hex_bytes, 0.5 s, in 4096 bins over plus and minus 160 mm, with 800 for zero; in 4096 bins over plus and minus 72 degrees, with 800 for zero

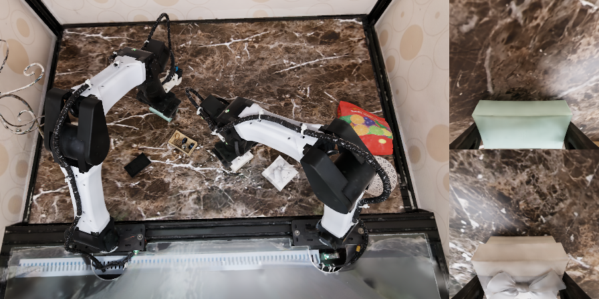R 22 772 231, 2 100 -4, 77 1 63, 75. L -212 791 390, 0 100 -1, 85 0 -53, 81. Camera 811, -1 95 30, 100 1 0

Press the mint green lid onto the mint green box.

8008008008008008003E47FF7FF8008008008002C5
